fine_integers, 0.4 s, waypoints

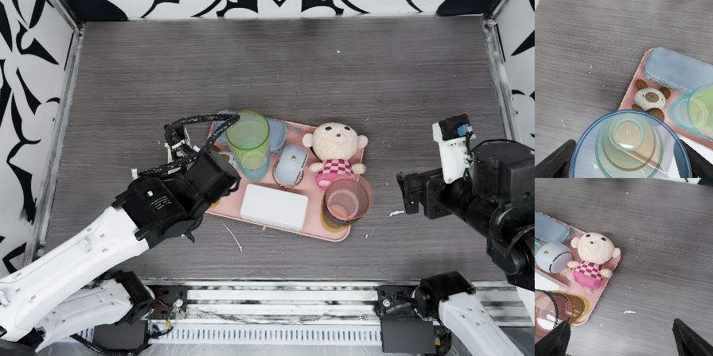R 210 -251 257, 63 17 -75, 25 -97 0, 89. L 242 174 175, 61 15 -77, 20 -98 -3, 89. Camera 2 1 873, 31 3 -95, 0 -100 -3
21040,-25090,25681,-28356,-3631,-10591,8884,24238,17383,17458,-28564,-2694,-10115,8927

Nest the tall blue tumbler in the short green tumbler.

21062,-25105,25690,-28363,-3627,-10604,9000,23506,17658,25013,-29329,260,-9543,9000
